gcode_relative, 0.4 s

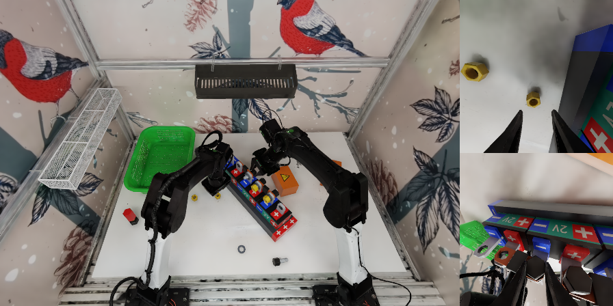R 406 -34 149, 9 43 -90, -79 -52 -32, 24. L 383 116 50, 9 -2 -100, 63 -77 7, 40. Camera -111 72 887, 64 -1 -77, -2 -100 0

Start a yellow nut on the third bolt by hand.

T1 G91 G1 X0.0 Y0.0 Z0.0 A0.0 B0.0 C0.0 S0.0
T2 G91 G1 X-0.3 Y-0.2 Z-0.2 A0.4 B0.6 C0.3 S40.3
